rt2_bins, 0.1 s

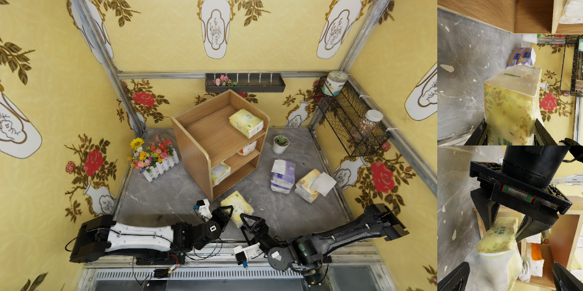R 80 -35 175, 72 66 -22, 21 9 97, 88. L 133 18 146, 66 -63 -40, 28 -28 92, 43. Camera -128 58 902, 63 0 -77, -1 -100 -1

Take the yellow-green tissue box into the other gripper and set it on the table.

0 136 122 135 129 128 127 1 128 128 122 127 128 128 255
